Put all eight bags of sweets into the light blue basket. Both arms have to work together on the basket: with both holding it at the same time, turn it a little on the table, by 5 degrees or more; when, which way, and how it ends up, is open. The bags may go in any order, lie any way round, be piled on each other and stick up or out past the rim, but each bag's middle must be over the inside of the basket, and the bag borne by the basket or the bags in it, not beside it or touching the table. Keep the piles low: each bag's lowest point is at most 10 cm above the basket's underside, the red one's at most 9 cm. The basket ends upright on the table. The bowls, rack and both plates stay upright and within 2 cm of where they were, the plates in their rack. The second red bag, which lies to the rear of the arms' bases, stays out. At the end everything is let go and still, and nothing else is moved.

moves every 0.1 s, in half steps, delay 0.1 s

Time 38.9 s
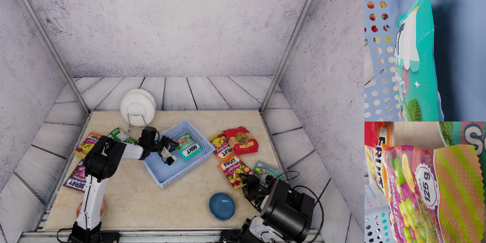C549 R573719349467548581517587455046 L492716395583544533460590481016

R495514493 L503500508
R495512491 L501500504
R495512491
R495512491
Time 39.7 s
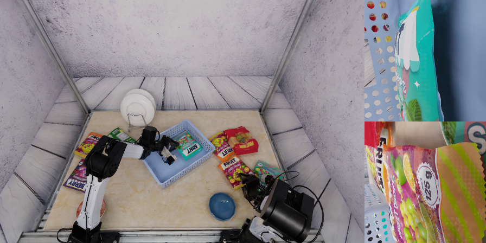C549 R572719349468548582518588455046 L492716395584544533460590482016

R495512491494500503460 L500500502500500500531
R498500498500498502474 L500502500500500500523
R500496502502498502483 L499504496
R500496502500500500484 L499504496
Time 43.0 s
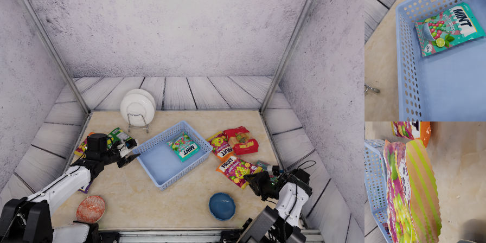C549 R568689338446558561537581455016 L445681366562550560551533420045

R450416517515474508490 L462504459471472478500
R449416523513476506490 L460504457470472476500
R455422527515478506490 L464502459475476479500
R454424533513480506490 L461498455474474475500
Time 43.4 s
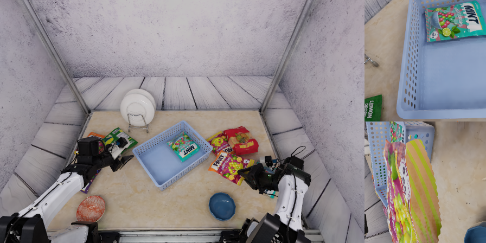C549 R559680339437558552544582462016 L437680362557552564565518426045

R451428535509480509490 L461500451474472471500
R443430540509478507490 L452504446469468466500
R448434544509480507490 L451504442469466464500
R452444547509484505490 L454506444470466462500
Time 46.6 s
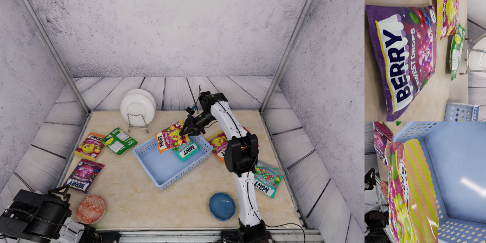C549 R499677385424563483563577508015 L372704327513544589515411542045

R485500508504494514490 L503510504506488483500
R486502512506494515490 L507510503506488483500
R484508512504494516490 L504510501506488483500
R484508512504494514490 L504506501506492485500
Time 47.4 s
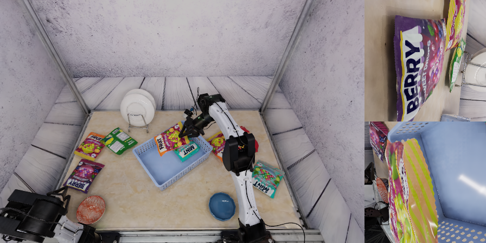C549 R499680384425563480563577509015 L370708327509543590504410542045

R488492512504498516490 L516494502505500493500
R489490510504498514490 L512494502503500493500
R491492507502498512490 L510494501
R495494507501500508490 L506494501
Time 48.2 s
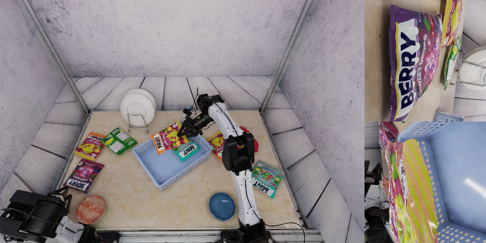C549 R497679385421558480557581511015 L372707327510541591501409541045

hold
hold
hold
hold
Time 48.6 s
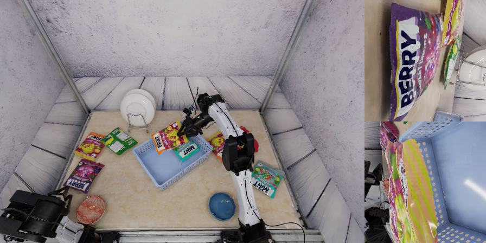C549 R497679386421558481557581512015 L372707327510541591500409541045

hold
R495520497 L497518505
R491536493 L497536510
R488554490500498498490 L496546515
R484548490 L494544515
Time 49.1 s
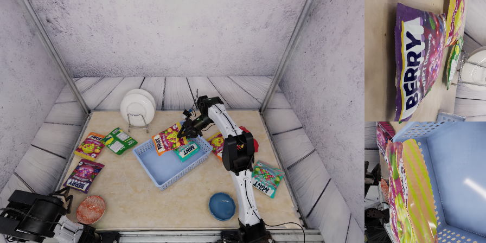C549 R497686385422559478558581508015 L374711328511540591499409541045

R479534495508498501490 L486532514
R477532495508498503490 L482524515501498508500
R477530495510500503490 L484520514501498506500
R477532497508500503490 L488518514
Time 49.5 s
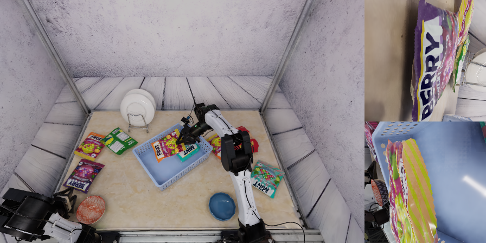C549 R494696384422559477558581509015 L373715330511540591500408540045

R475532497508500501490 L488516516
R474526500508500503490 L490516516
R474536500508500501490 L492518525
R477544497 L490518532
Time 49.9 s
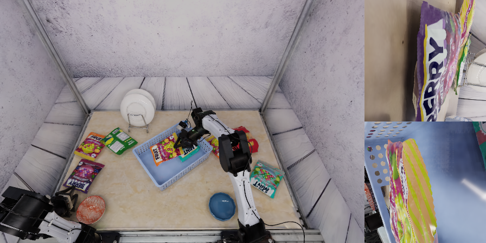C549 R491701383422559478558581511015 L374717332511539591501408539045

R484532498 L488514526496496503500
R484534500 L480508529497494505500
R486538500 L480510531494492503500
R487544496 L487510534494492503500
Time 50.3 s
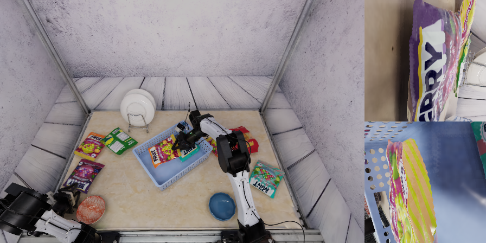C549 R489705384421558480557581514015 L375718337513538591502408538045

R489544493 L484510529494492503500
R491542493 L481510521494490503500
R491538493 L480510519494490501500
R493536493 L483510521494490503500
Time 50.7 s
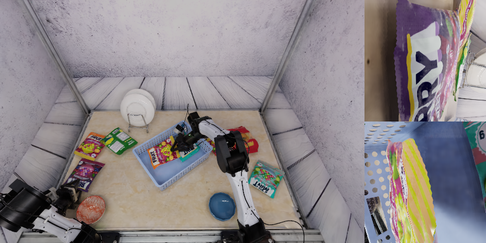C549 R487709384421558480556581514015 L375718340513538591502408539045

R493536491 L485510520494490503500
R493538493 L485510520494492503500
R495534493 L484510514494492503500
R497528492 L483510510496492503500
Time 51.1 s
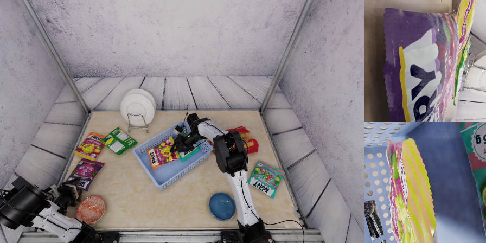C549 R486711384421558480556581514015 L375718343513539591502408539045

R499524490 L483510507496492503500
R499522490 L482510505496492503500
R499522490 L484510504494492503500
R499520490 L486510504494492503500
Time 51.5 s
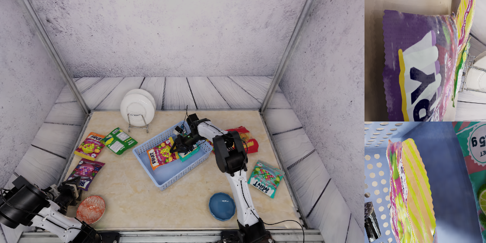C549 R486712384421558480556581514015 L375718344512539591501408539045

R499518492 L486510502494494503500
R501514496 L490510499496494501500
R502508500 L490510499496494501500
R504504501 L492510499496496501500
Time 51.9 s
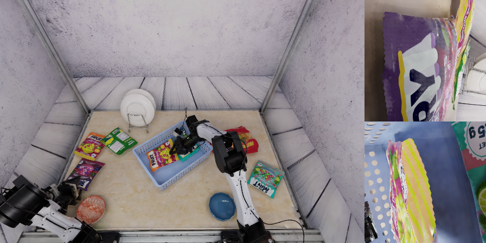C549 R486714383422558479557581512015 L374718344511538592502408538045

L495508497496496499500
L495510497496496499500
L497510496496496499500
L497508496496498499500
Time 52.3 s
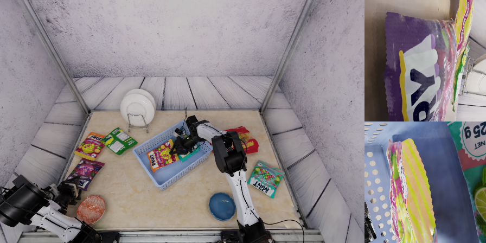C549 R486714383422559479557581512015 L374718344511538592502408538045

L497508496494498499500
L499508496494498499500
R502500502500502500532 L499508496494498499460
R502500500500502500532 L499508496494498499460
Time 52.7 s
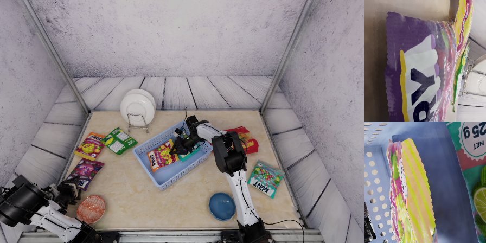C549 R486714383422559479557581512022 L373719344509541591501409541025

R502500500500500500524 L502500500500502500475
R500496502 L502498500502502500479
R499492504 L502498500502502500479
R499492504 L502498500500502500479
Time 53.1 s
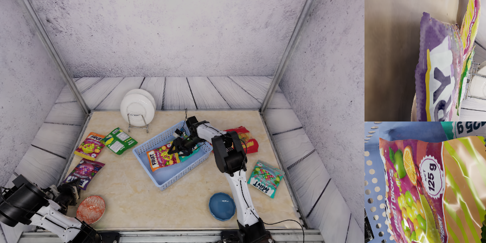C549 R486715382422559479558581512046 L373719344509541591501409541022

R499492504
R499492504
R499494504
R511484505
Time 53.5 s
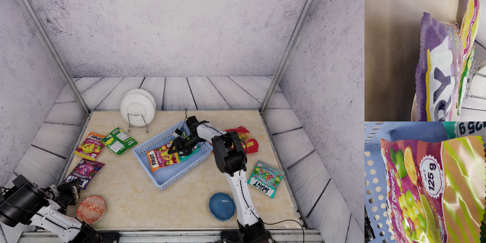C549 R486714382422559479558581512046 L373719344509541591502409541022

R523474505
R540460500502500498500
R555446500504500497500
R562436493510498488500 L503480495
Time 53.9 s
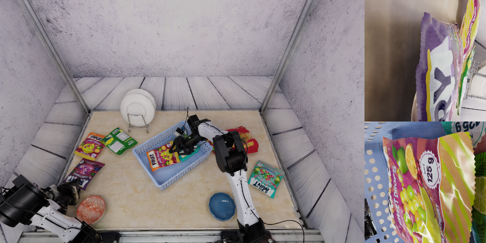C549 R489713383422559479558581511046 L373719344509541591502409541022

R561428487517494479500 L503460492
R558430480522490473500 L502442486
R559442475522490469500 L498430484
R562460471519490465500 L498424484506502501490
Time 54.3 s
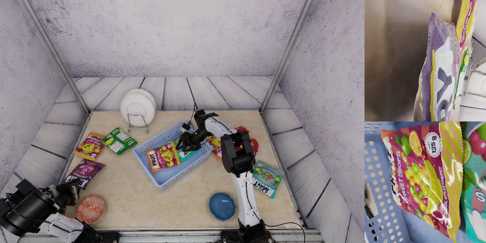C549 R498702382429568483566573518046 L374714341509544589500410544021

R566470468519492463500 L504420485506504501490
R568478464517492461500 L520414487508506501490
R571482462517494461500 L535406491510506499490
R556490470512494470500 L528426498510506499490
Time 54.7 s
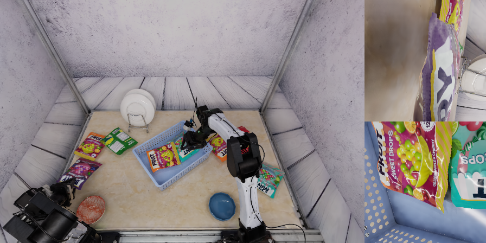C549 R506697379441580487575560528046 L376703338507545589501411545021

R555494472510496472500 L537428507510512499490
R553496474510496472500 L549428515510516497490
R553498472508496475500 L549424519510516499490
R558492469512496472500 L552420525512516502490
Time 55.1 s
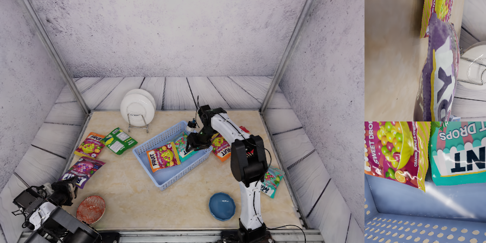C549 R512695376451587490581549532046 L384696338512545588502411545021

R564488467516494469500 L553424529510514501490
R572488463517494465500 L559430534508514501490
R574488463519494463500 L558430538508510501490
R574494463519494461500 L555432543510508503490
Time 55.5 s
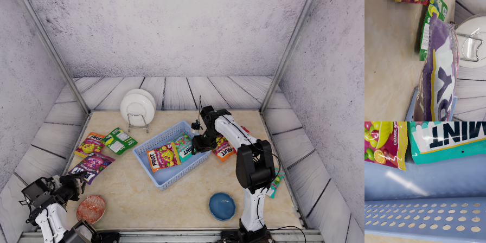C549 R519693372462592495585537537046 L394691340521545587506411545021

R576498463517494461500 L551432545510506503490
R576500465519494461500 L550432549513504504490
R574500465519494461500 L546426554517504504490
R574502465519494461500 L545422558521502505490
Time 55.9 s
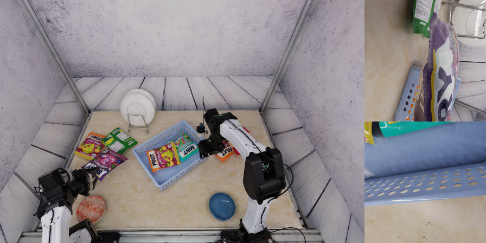C549 R530691365480598503589518542046 L409689344532549581509413549021

R570500470521492461500 L545418562523502507490
R568504470521492461500 L548414568527502506490
R568504470521492461500 L551412572529500504490
R569506472521492461500 L551414574529500502490
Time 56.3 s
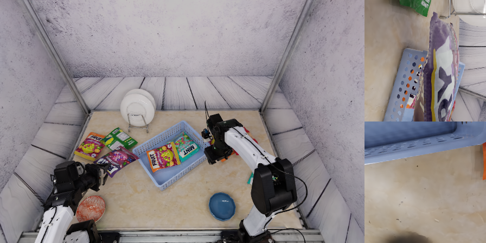C549 R539691359495599510589500545046 L421686348538551577516414549021

R571504474523494460500 L553414575530500500490
R569506474523494460500 L555410577532500497490
R569506474523494460500 L562410578534502497490
R569508476523492460500 L566406577536502495490
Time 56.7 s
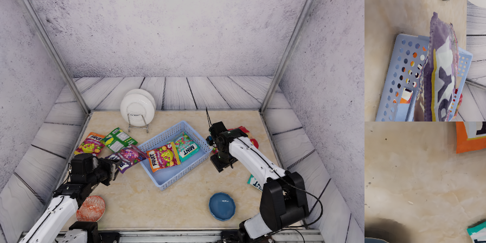C549 R548691353511598519586481548046 L432688353541556572521417552021

R570508478523494460500 L570406579537504493490
R570510478525494460500 L572408579535504491490
R568510478525494460500 L576410578535504489490
R568512478525494460500 L580410577535506487490
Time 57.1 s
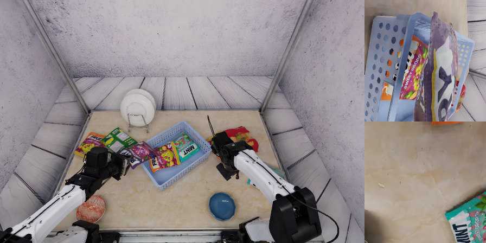C549 R557693348525593528580464548046 L443687359545556569527417550021

R568510480525494460500 L583412575534506485490
R566512480524494458500 L585416573534506483490
R564514483524494458500 L589418572532508483490
R564516483524494458500 L591420570532508481490
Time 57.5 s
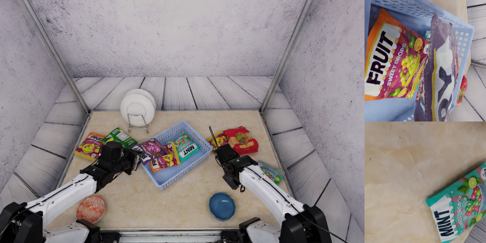C549 R565696342538585537571448548046 L455687364550556566531417547021

R564516483526496458500 L593422570532508481490
R561518485527496460500 L594426567532508481490
R557518488527496460500 L594428563529508480490
R542510496522498469500 L571426557529504480490
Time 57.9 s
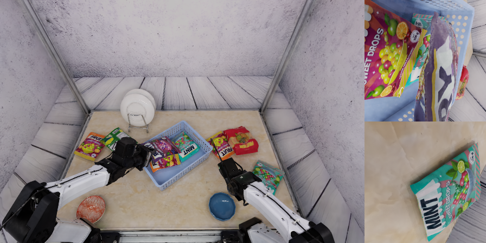C549 R572701337548576544561435546046 L467689368554556563534417544021

R535504501520498473500 L564426551529504480490
R527502506519498477500 L559428548527502480490
R526506500517500477500 L562432550527502480490
R524506499515500480500 L559434546525504480490
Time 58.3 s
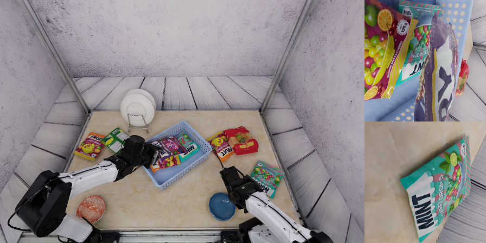C549 R576704336555567550551426543046 L475690371557555561536417542021

R520504501514502482500 L551434543525502480490
R516502502514502484500 L544434542525500478490
R514502502512502486500 L542432540525500478490
R512502500510502486500 L542434538525500478490
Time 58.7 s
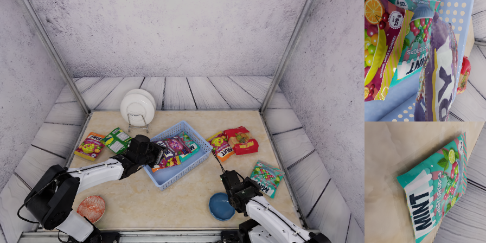C549 R578705336557563553547422541046 L479692372559555560537416541021

R514504498510502486500 L540434539525498478490
R514504498510502486500 L542434538525498478490
R514504496508502489500 L538432539525498480490
R512500498508502489500 L534428538525498480490
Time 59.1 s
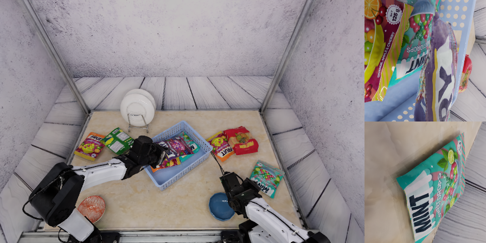C549 R578706335559560554545420540046 L481693372559555559537416541021

R510498499507502491500 L528426538525498480490
R510498499507504491500 L525426537525498478490
R512498496507504491500 L525426537523498478490
R512498496507504491500 L525428537523498480490
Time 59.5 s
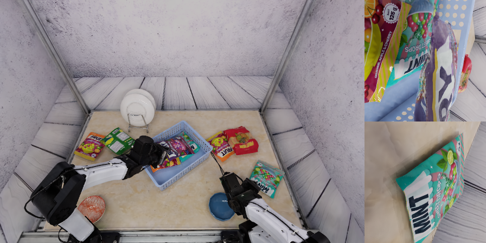C549 R578706336559559555544419539046 L482692372560554560536416540021

R510498497505504495500 L523432533521498481490
R506498499 L518446526520498485490
R502496502 L510462517514498488490
L508476511511500492490
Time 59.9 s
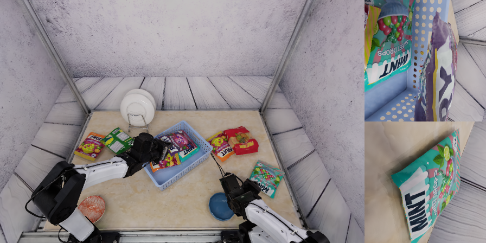C549 R579706335561556555542417537046 L484686376562546564531411534021

L505484505507500495490
L502492502
hold
hold
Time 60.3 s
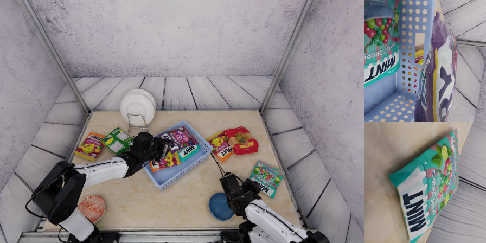C549 R579706335562556555542417537046 L485684377563542565528409531021

L500504498
L499506496
L499506496
L498506498
L498506498
L498506498
L498506498
L498506498
L498506498
L498506498
L498506498
L498506498
R507516507 L501518496
R518532512 L503532493
R522542515 L507542493
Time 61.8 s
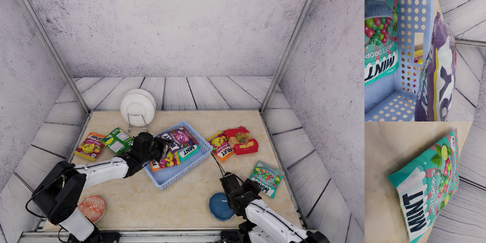C549 R580706336562556555543417536046 L485685377563542565529409531020

R519546518500494498500 L511544494
R508532527504490499500 L514534496
R503520532506490501500 L516526500503500495490
R500510530508492503500 L516522502505498495490
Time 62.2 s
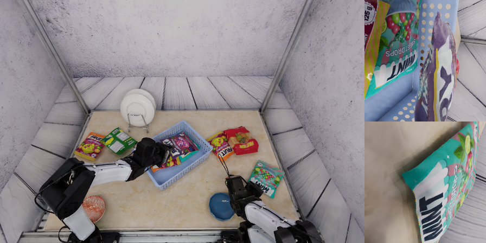C549 R585714336564558551543418538046 L486694375562546564531411533020

R500506528508492503500 L518524501505498495490
R503510522506492501500 L518526501505498495490
R507512517504494499500 L518528501505498495490
R513512522504494499500 L516528502505498495490
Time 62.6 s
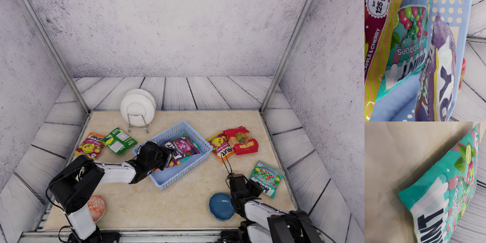C549 R586716339563557553543418537046 L489701374562545564531411533020

R518508530504494499500 L516526502505498493490
R523504533504492501500 L516522502505498493490
R521504531502490502500 L515516504505498493490
R514504530500488500500 L513508504505498495490
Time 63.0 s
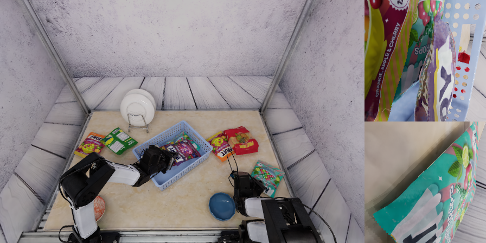C549 R590717342564556552544417534046 L490706374562545564531411533020

R508504525498488500500 L511502505503498495490
R505506523498488500500 L508500503
R505506520498490502500 L508502503
R505506520498490502500 L508502503
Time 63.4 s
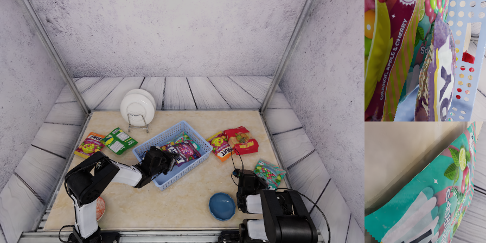C549 R594717345564555553543417534046 L492708374562544564530410532020

R505506518496490503500 L508504503
R505506518496490501500 L508506503
R502506514496490501500 L506506501
R499506510496492501500 L504504501
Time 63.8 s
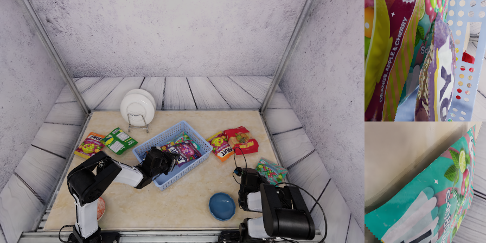C549 R595717347563556554544417534046 L492709374563543565530410531020

R495506505496492501500 L504504501
R495506505496494501500 L504504501
R494506503496494501500 L502504502
R494506503496494501500 L502502500
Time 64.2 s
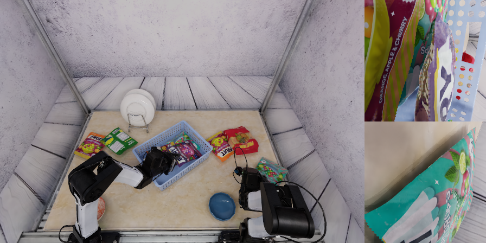C549 R595717348563556554543417535046 L493709374563543565529410531020

R494506503498494500500 L502502500
R496506501
R496506501
R498506498
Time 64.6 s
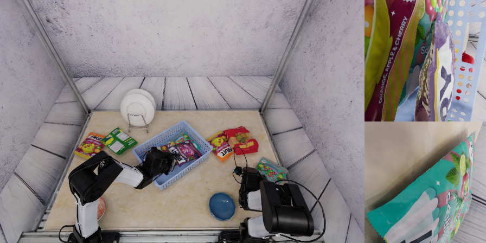C549 R595717348562555555542417536046 L493709374563542565529409531020

R497506496
R497506496
R497506494
R497506494
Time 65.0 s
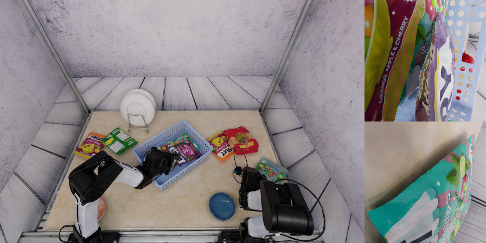C549 R595717349562555556542417536046 L493709374563542565529409531020

R497506494
R497506494
R499504494
R499506494
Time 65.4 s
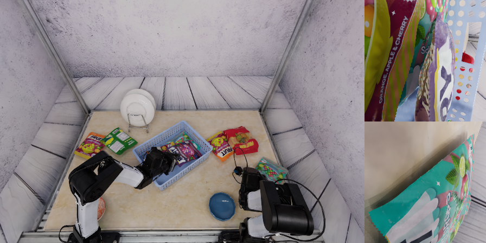C549 R595717349562555556542416536046 L493709374563542565529409531020

R499504494
R499504494
R499506496
R499504496
R499504496
R499504496
R501504496501500496500
R502504498507500489500
R506502501510502486500
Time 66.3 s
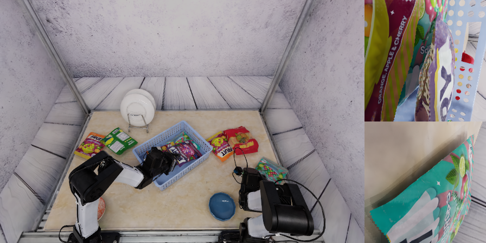C549 R595717348562553558541415534046 L493709374563542565529409531020

R511496507512502482500
R513496508508502487500
R513500506503500492500
R511500505
